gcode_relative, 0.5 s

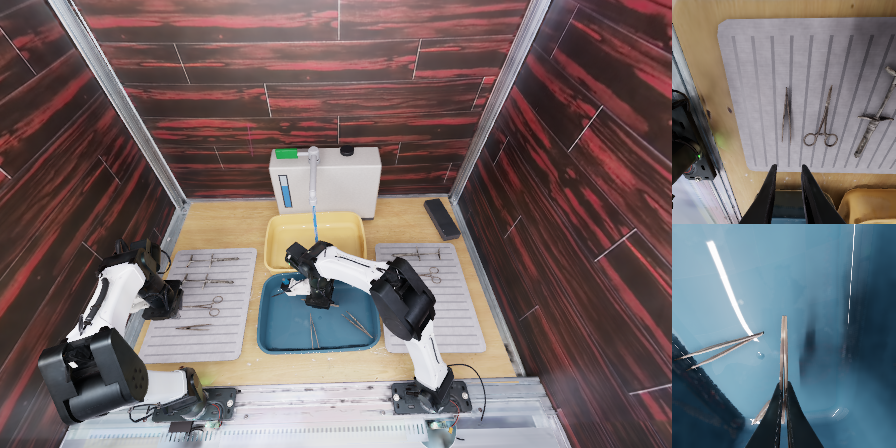R 253 -22 58, -2 -2 -100, 97 -22 -1, 4. L 204 375 126, -2 0 -100, 100 1 -2, 23. Camera -125 -57 894, 63 -1 -77, -3 -100 0

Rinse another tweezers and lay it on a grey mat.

T1 G91 G1 X0.3 Y0.3 Z20.2 A0.1 B0.1 C0.0 S0.0
T2 G91 G1 X0.0 Y0.0 Z0.0 A0.0 B0.0 C0.0 S23.8
